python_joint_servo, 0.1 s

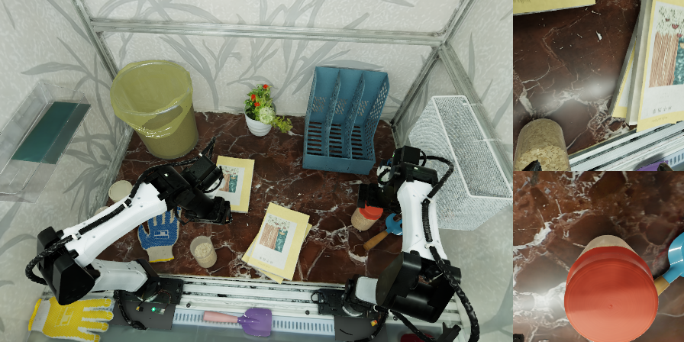R joints -13 77 68 -69 -2 -7, 254 -362 162, 20 -1 -98, -13 -99 -1, 94. L joints -40 74 66 -66 13 -34, 174 99 175, 5 -35 -94, -17 -93 33, 65. Camera -143 -29 938, 54 3 -84, 6 -100 0
right.servo_j([-0.233, 1.341, 1.179, -1.211, -0.037, -0.119])
right.gripper.move(0.094)
left.servo_j([-0.701, 1.290, 1.159, -1.150, 0.224, -0.595])
left.gripper.move(0.065)

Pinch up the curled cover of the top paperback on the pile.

right.servo_j([-0.228, 1.341, 1.186, -1.206, -0.023, -0.117])
left.servo_j([-0.633, 1.372, 1.110, -0.959, 0.436, -0.539])
left.gripper.move(0.058)
